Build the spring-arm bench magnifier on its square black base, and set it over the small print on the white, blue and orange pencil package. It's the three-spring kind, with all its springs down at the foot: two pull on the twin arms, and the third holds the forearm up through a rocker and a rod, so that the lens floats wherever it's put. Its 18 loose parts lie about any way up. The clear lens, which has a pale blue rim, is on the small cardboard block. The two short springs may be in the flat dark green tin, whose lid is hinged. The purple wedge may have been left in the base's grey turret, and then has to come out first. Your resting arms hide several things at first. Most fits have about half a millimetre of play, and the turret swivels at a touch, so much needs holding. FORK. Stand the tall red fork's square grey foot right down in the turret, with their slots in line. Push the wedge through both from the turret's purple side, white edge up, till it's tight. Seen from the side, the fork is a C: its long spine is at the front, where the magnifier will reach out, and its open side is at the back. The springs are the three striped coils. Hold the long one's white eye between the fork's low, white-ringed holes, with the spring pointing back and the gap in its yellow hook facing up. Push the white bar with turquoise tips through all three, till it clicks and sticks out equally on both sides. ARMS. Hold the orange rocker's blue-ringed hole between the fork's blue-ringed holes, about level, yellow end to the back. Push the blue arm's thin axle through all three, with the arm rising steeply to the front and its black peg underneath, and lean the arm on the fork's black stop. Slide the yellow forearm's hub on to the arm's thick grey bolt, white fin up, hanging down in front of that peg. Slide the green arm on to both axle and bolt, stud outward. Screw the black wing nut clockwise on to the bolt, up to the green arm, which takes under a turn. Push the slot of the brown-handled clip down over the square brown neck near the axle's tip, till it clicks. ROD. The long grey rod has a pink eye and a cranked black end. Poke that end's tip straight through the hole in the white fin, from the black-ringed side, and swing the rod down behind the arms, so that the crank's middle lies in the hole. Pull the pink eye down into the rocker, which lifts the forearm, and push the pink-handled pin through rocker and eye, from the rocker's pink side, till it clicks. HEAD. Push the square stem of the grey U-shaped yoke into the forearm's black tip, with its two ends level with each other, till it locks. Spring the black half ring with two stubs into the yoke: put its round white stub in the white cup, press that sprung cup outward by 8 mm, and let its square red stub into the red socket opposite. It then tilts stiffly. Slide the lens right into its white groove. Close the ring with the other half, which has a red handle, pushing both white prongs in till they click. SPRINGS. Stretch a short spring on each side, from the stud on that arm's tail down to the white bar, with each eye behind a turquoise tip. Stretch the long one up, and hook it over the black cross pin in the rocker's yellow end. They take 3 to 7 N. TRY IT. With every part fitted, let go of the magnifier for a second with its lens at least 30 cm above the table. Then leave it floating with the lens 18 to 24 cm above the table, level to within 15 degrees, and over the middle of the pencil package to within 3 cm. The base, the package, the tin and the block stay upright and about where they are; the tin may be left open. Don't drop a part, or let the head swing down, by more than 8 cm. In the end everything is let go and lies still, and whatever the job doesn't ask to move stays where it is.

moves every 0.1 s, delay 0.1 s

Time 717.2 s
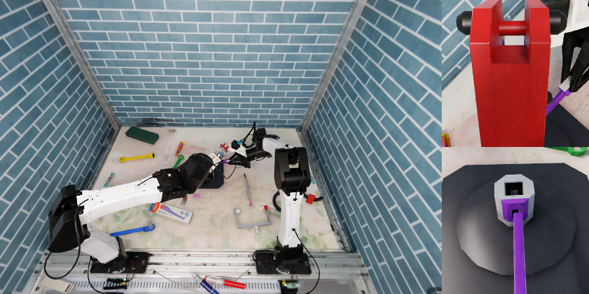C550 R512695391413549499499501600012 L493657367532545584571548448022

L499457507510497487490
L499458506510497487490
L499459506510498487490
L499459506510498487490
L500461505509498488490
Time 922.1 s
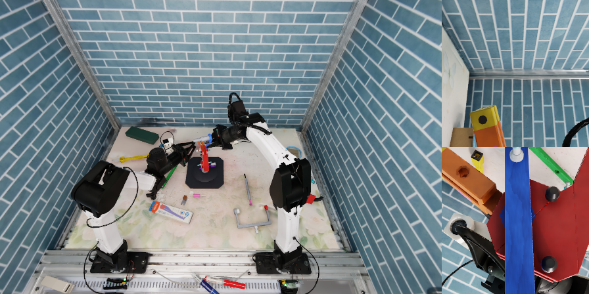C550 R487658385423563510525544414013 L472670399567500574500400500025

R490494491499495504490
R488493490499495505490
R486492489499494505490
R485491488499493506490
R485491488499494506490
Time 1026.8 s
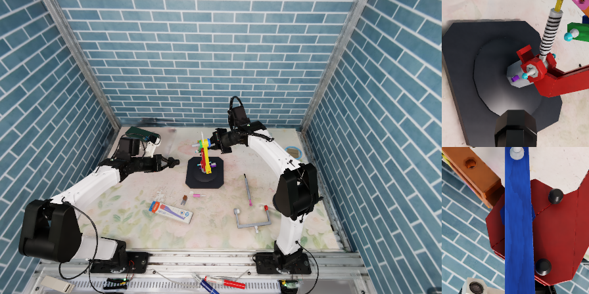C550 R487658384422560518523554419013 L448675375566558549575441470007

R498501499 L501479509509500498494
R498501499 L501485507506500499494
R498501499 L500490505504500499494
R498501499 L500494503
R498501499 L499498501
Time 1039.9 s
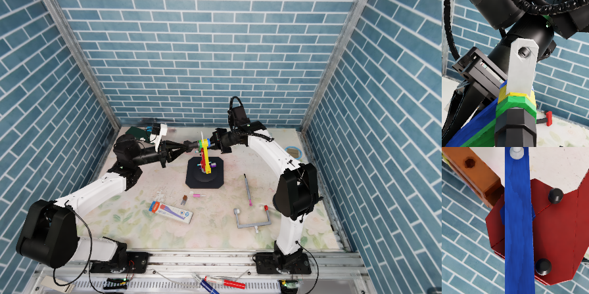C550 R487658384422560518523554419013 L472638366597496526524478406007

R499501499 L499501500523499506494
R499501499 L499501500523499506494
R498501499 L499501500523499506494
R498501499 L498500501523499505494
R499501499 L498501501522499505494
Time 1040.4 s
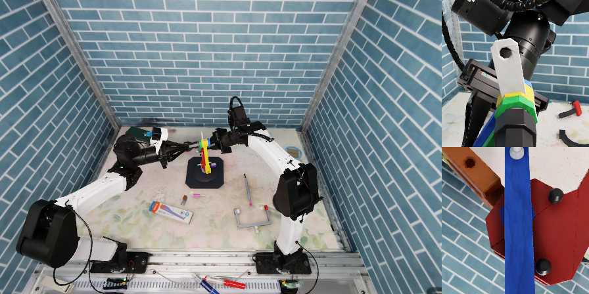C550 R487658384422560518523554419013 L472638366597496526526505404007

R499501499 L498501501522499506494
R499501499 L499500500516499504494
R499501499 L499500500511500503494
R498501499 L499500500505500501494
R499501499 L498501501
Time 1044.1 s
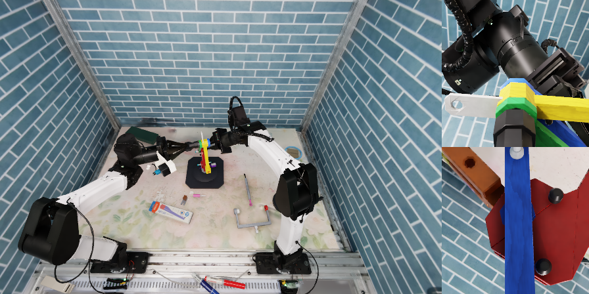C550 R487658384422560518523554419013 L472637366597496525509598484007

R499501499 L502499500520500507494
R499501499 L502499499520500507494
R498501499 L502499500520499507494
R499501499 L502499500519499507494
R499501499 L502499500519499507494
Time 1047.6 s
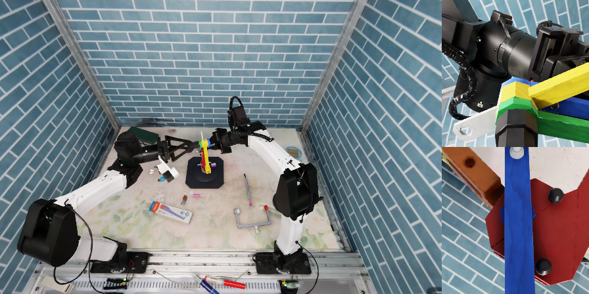C550 R487658384422559518523554419013 L472637367597498525495596527064

R499501499 L501501500428503481500
R499501499 L501501500423503480500
R499501499 L501501500421503479500
R499501499 L501501500419503479500
R499501499 L501501500419503478500
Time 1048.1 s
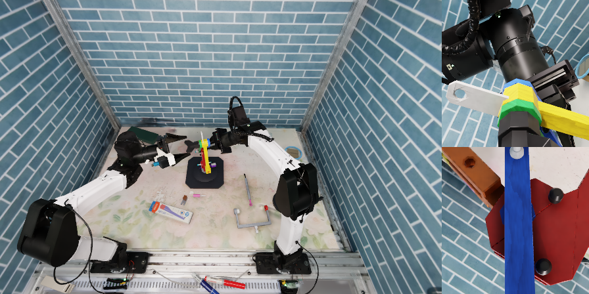C550 R487658384422559518523554419013 L472637367597498525518578440064

L501501500418503478500
R499501499 L501501500419503478500
R499501499 L501501500419503479500
L501501500419503479500
L501501500420503479500
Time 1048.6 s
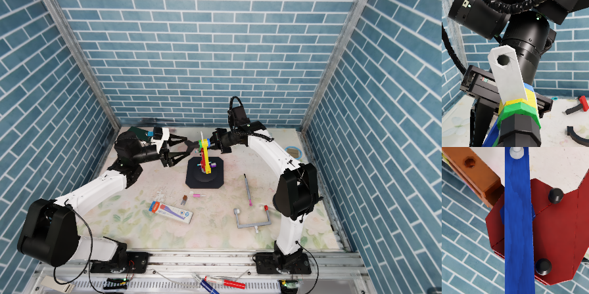C550 R487658384422559518523554419013 L472637367597497525525500403064

R499501499 L501501500419503479500
L501501500419503479500
R499501499 L501501500419503479500
R499501499 L501501500441502484500
L501501500463501490500
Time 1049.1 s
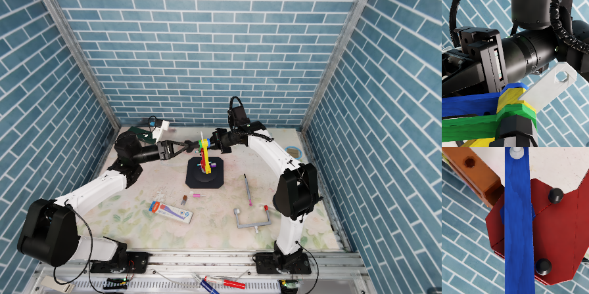C550 R487658384422559518523554419013 L472637367597497525512418445064

L501500500481501495500
R499501499 L501501500491500498500
R499501499 L501500500495500499500
R499501499
R499501499
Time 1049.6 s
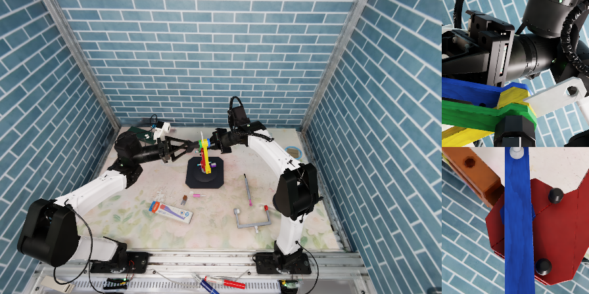C550 R487658384422559518523554419013 L472637367597497525507406466064

hold
hold
R499501499
R499501499
R499501499
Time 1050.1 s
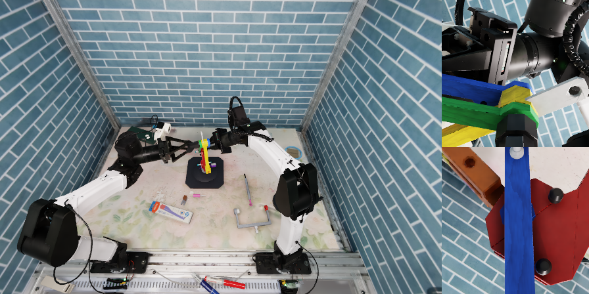C550 R487658384422559518523554419013 L473637366597498525506406467064

hold
R499501499 L499499500502500500462
R499501499 L497499500502500500462
L497498500502500500460
R499501499 L497498500502500500473
L498499500502500500484
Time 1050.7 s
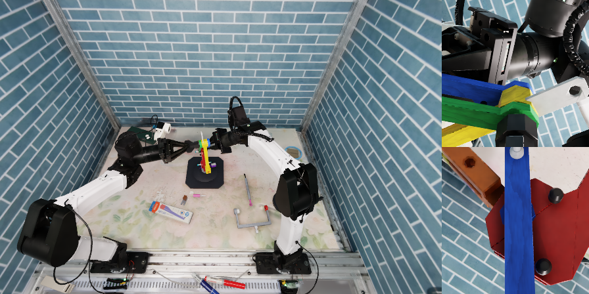C550 R487658384422559518523554419013 L473637366597498525506406467012

R499501499 L498499500501500500494
R499501499 L498499500501500500494
R499501499 L498499500501500500494
R499501499
R499501499
R499501499
R499501499
R499501499
R499501499
R499501499
R499501499
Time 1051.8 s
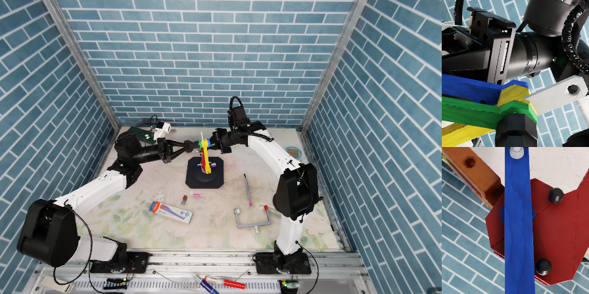C550 R487658384422559518523554419013 L472637366597498525506406467007

R499501499
R499501499
R499501499
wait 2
L502500500508500502494
R499501499 L503500500516500504494
L503499500537499509494
L503500500554498514494
L503499500567498518494
L503499500574498519494
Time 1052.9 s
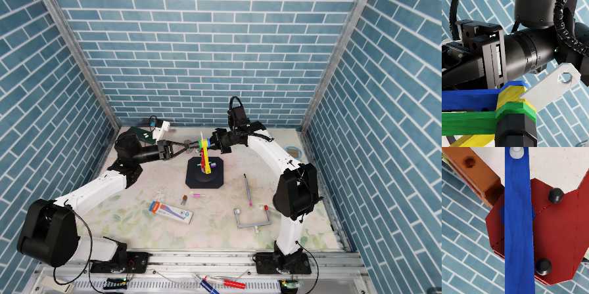C550 R486658384422560518523554419013 L473637366597498525514423438007

L502499500577498520494
L502499500579498521494
L502499500580497521494
L502499500580497521494
L502499501558498515494
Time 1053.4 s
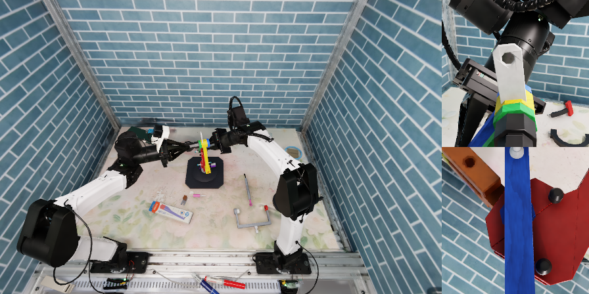C550 R486658384422560518523554419013 L473637366597498524524507403007

L502499501536499509494
L502499501519499504494
L502499501509500502494
L502499501505500501494
L502499501
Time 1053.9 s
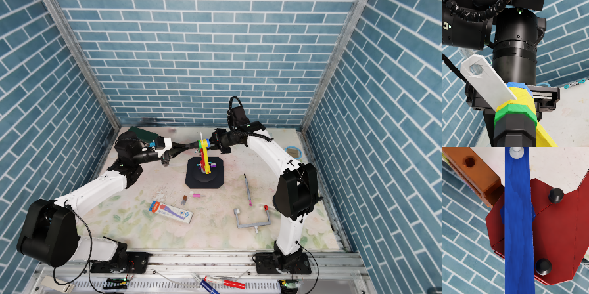C550 R486658384422560518523554419013 L473637366597498524522546414007

L502499501
L501499501
hold
L501499502
hold
L500499502
L500499502
L500499502521499505494
L500499501542498511494
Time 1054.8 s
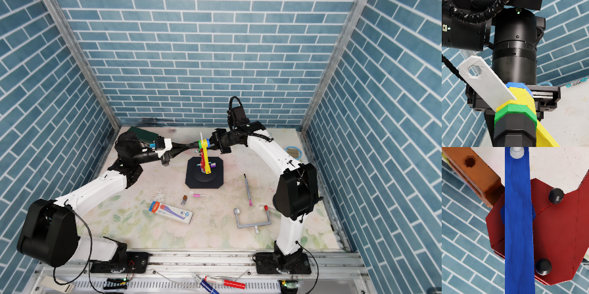C550 R486658384422560518523554419013 L473637366597498524522550416007

L500499501539498510494
L500499501527498507494
L500499501514499503494
L500499501508499502494
L500499501506499501494
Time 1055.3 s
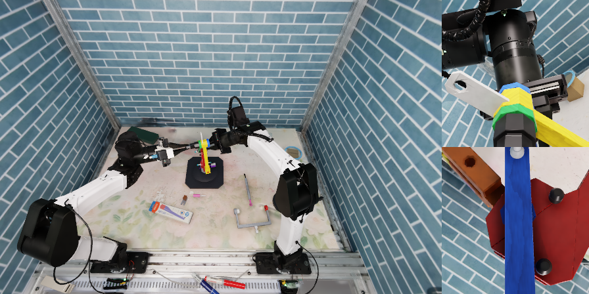C550 R486658384422560518523554419013 L473637366597498524517574435007

L500499501505499501494
L500499501503499500494
hold
hold
hold
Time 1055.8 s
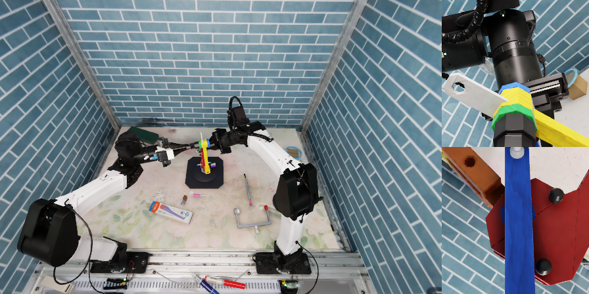C550 R486658384422560518523554419013 L473637366597498524517576437007

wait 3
L499499501509499502494
L499499501516499504494
L500499501515499504494
L499499501512499503494
L499499501509499502494
L499499501507499501494
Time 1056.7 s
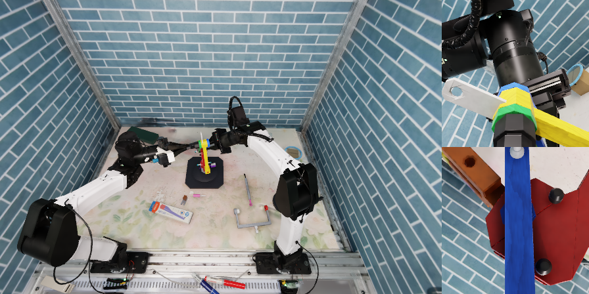C550 R486658384422560518523554419013 L473637366597498524515582444007

L499499501506499501494
L499499501505499501494
L499499501505499501494
L499499501504499501494
hold
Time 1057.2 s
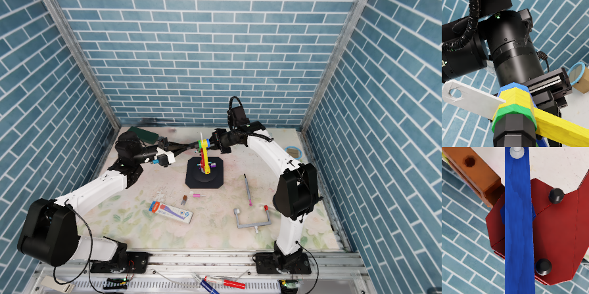C550 R486658384422560518523554419013 L473637366597498524515584447007

hold
hold
L500499501509499502494
L500499501516499504494
L500499501515499504494
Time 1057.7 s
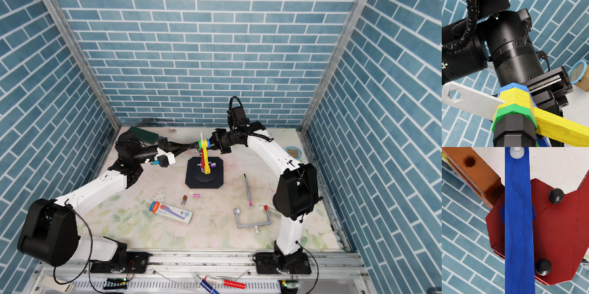C550 R486658384422560518523555420013 L473637366597498524514586451007

L499498501511499503494
L500498501508499502494
L500498501506499501494
L500498501505499501494
L499498501505499501494
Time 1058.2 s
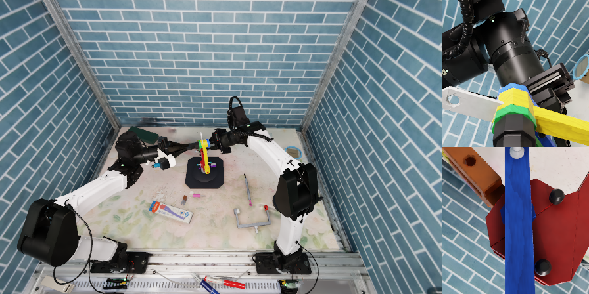C550 R486658384422559518524555420013 L473637366597498524512590457007

L499498501504499501494
L499498501504499501494
L500498501504499500494
L500498501504499500494
L500498501504499500494
L499498501504499500494
L499498501503499500494
L499498501503499500516
L499498501503499500516
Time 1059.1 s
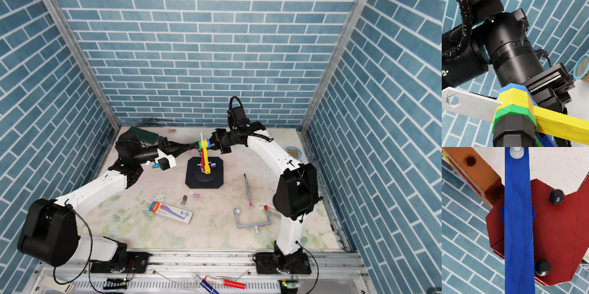C550 R486658384422559518524555420013 L473637366597498524511591459008

L500499501500499500513
L500504499492501499500
L500504499490501499500
L500504500490501499500
L490504497490501499500
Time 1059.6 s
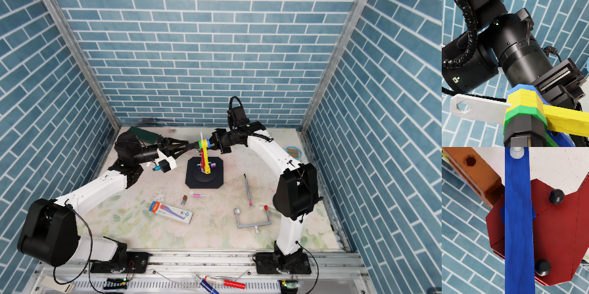C550 R486658384422559518524555420013 L473636366597497525511594469022

L480505495491501499500
L472505491493501500500
L466505488494501500500
L477506488487504499519
L491514488478507498519
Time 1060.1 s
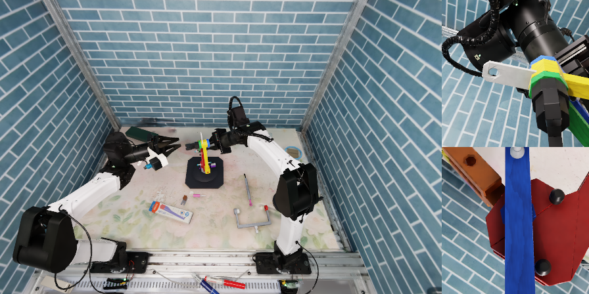C550 R486658384422559518524555420013 L464632367595494531516595472027

L498520492470508497511
L498520495466507497500
L495516498463505496500
L493512500461504495500
L492507501460504494500
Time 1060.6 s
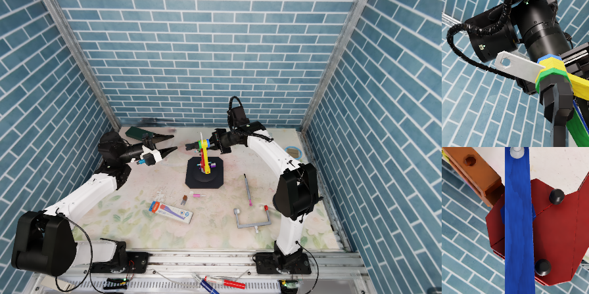C550 R486658384422560518524555420013 L461632367595495532520586454041

L491506501460504493500
L492507500459504492500
L492508499459504492500
L492508498459503491500
L491506498459503491500
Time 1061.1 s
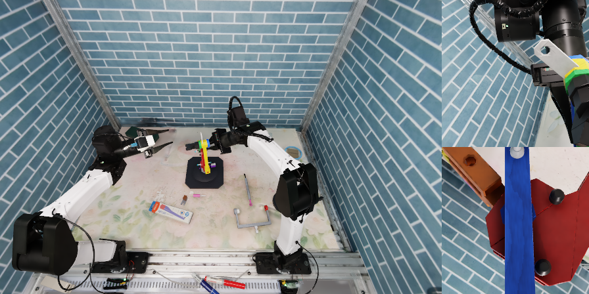C550 R486658384422560518524555420013 L457628371593496536530566431041

L491505497459503490500
L491504497460503490500
L492505497461503490500
L493506497461503489500
L495509497461502489500
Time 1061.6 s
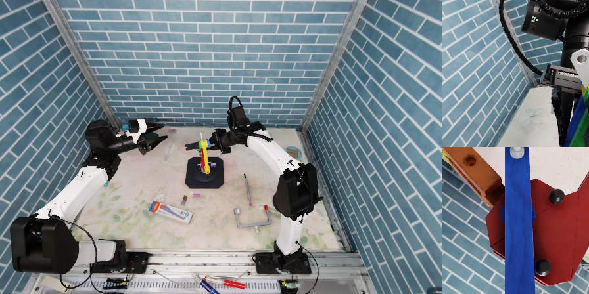C550 R486658384422560518524555420013 L452625374591498541539536415041

L497512498461502490500
L499516500461501490500
L501518501462501491500
L503525503461500491500
L506530505460500492500
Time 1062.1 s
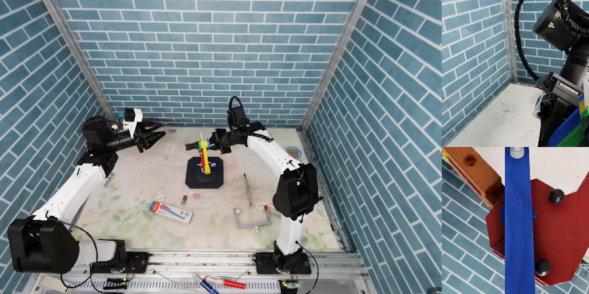C550 R486658384422560518524555420013 L451624375590501544544504410041

L509534506459500492500
L511536505459500493500
L512536502461500493500
L511533499465500494500
L509531498468501495500
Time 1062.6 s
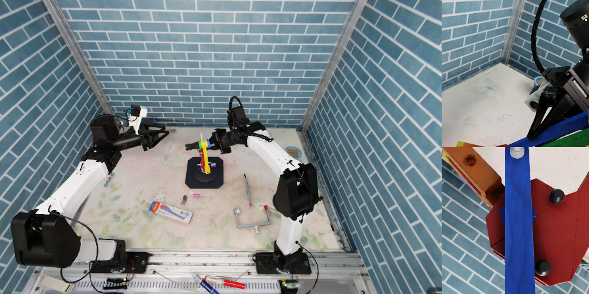C550 R486658384422560518524555420013 L452630380587510548549471418041

L508525496475502496500
L507523495477502497500
L508523494478503497500
L509523494478503497500
L509524494477503497500
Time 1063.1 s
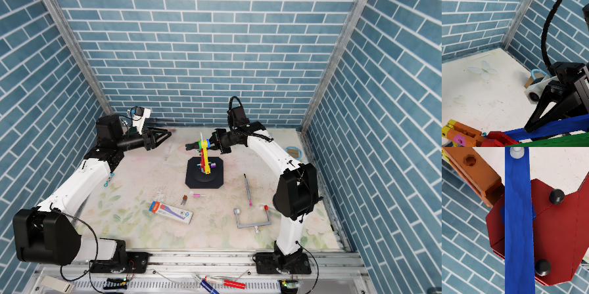C550 R486658384422560518524555420013 L453634381585516550551455427041

L509523493478503497500
L508520492482503497500
L507517492485504498500
L506516491487505498500
L506516491488505498500
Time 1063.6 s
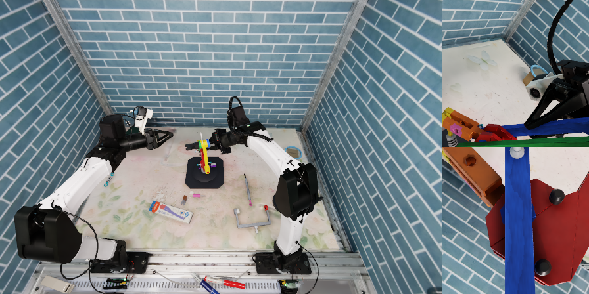C550 R486658384422560518524555420013 L454637382584519550552447433041

L506515491488505498500
L506515491489506499500
L506514491490506499500
L505510492492505499500
L504504493495504499500
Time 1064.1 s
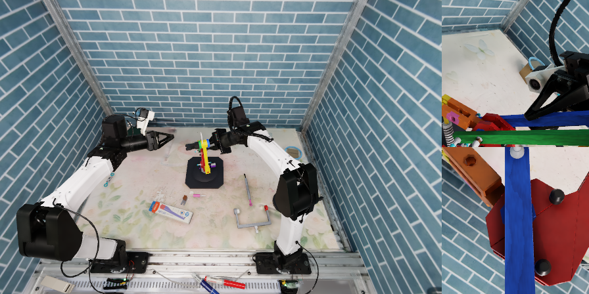C550 R486658384422560518524555420013 L455640381585522547550442436041

L502500495498502499500
L501499497
hold
hold
L502506501493498500500
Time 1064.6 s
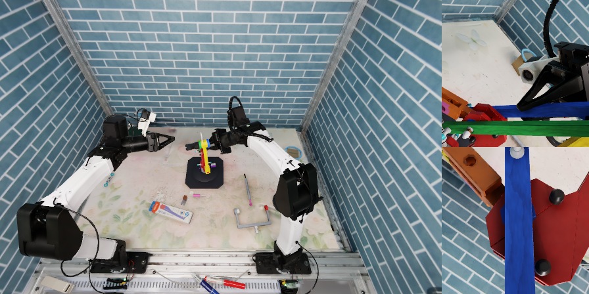C550 R486658384422560518524555420013 L456641380587523544548439437041

L505512502486496499500
L506519503479494499500
L505524505475491499500
L503528506473489500500
L502529506472488500500
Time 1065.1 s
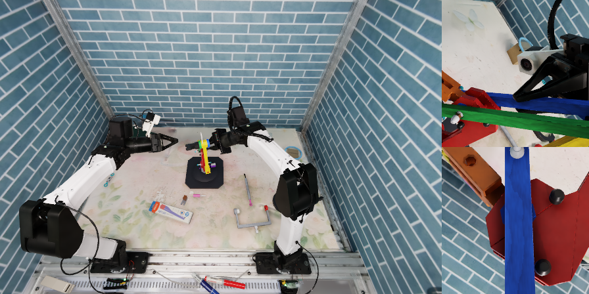C550 R486658384422560518524555420013 L459645379587529540548427450041

L502529505473488501500
L502529504473488502500
L501529502473487502500
L501529501473487503500
L500530499473486504500
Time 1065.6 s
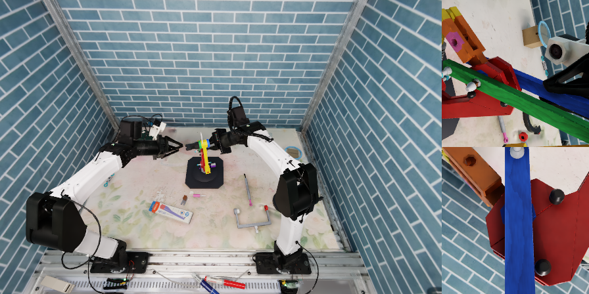C550 R486658384422560518524555420013 L462654378583542537551416481041

L500531499473486505500
L499531497473486505500
L498532496473485506500
L497532494473485507500
L497532492473485507500
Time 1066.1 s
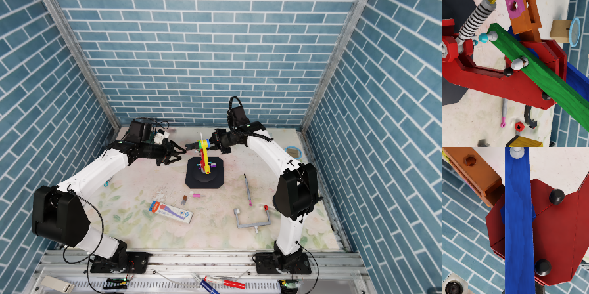C550 R486658384422560518524555420013 L464663376577556532554417515041

L496531491473485508500
L495532490474484509500
L494531488474484510500
L493532486474484511500
L492531485474483512500
